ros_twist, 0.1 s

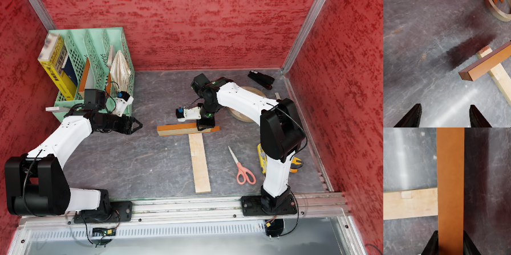R 308 -63 110, 3 23 -97, 100 -1 3, 22. L 304 198 144, 38 -56 -74, -50 -80 35, 55. Camera -164 -1 848, 53 -3 -85, -4 -100 1

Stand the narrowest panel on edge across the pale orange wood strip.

right_twist: {linear: {x: -0.002, y: -0.002, z: 0.003}, angular: {x: 0.00, y: 0.00, z: 0.00}}
right_gripper: {position: 0.000}
left_twist: {linear: {x: 0.000, y: 0.000, z: 0.000}, angular: {x: -0.01, y: 0.01, z: 0.04}}
left_gripper: {position: 0.054}
